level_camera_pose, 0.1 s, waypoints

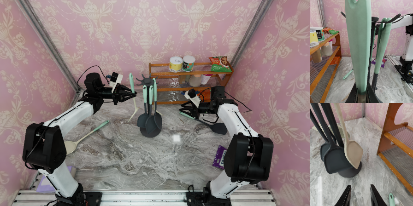R 147 587 442, -84 43 33, 39 5 92, 32. L -103 484 449, 100 2 -3, -3 -6 -100, 13. Camera 795, 0 78 63, 100 0 0
R537647360416543533539505592032 L474621362600502497497494400013

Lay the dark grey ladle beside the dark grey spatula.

R527635357407523529531501595033 L461619357599514504505496400000
